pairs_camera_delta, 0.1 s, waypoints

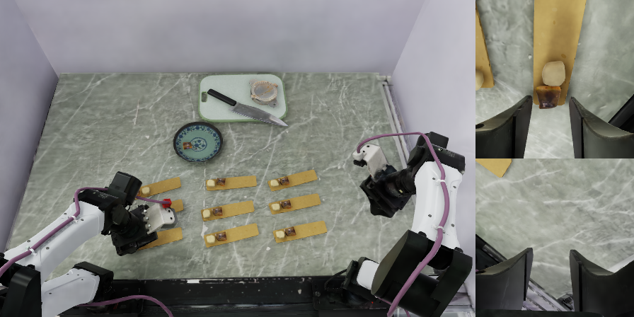R 345 112 910, -32 27 91, 65 -63 42, 40. L -272 216 953, 20 45 87, 37 79 -49, 41. Camera 955, 3 -52 -85

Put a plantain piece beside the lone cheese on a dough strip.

R: position x=+0 y=+0 z=+0 rotation rx=-0.1 ry=+0.1 rz=+0.1 grip=-1 | L: position x=+0 y=-1 z=+0 rotation rx=+0.4 ry=-0.1 rz=+0.0 grip=-1
